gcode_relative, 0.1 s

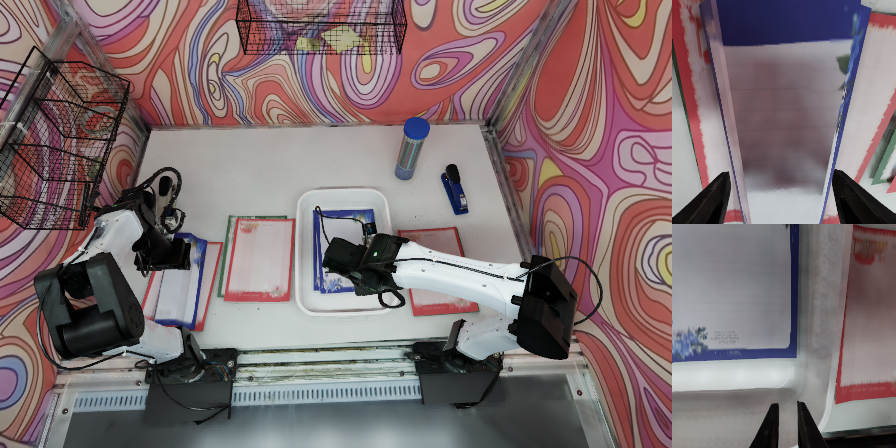R 161 -124 119, 31 -15 -94, 6 -98 18, 14. L 230 373 62, 0 1 -100, 0 -100 -1, 66. Camera -128 -10 900, 49 -3 -87, -3 -100 1

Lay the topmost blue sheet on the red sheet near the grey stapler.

T1 G91 G1 X22.1 Y6.2 Z-2.1 A2.3 B2.9 C0.0 S56.9
T2 G91 G1 X-0.2 Y-3.4 Z7.2 A0.0 B0.0 C0.0 S91.4
